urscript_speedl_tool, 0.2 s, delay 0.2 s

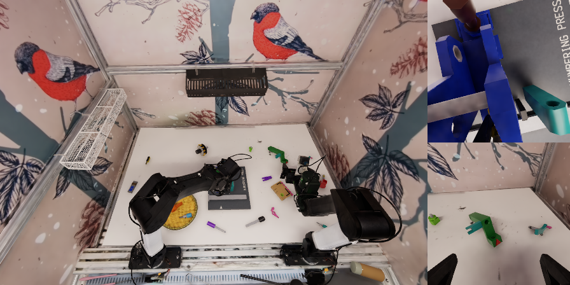R 382 778 487, 11 29 95, 99 0 -12, 89. L 23 816 404, 9 93 35, 97 0 -24, 14. Camera 883, -1 77 64, 100 1 0

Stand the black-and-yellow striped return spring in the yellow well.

speedl(in_tool([0.000, 0.000, 0.000, 0.00, 0.00, 0.00]), a=5) # right
rq_move(0) # right
speedl(in_tool([-0.006, 0.001, 0.006, 0.00, 0.00, 0.00]), a=5) # left
rq_move(225) # left
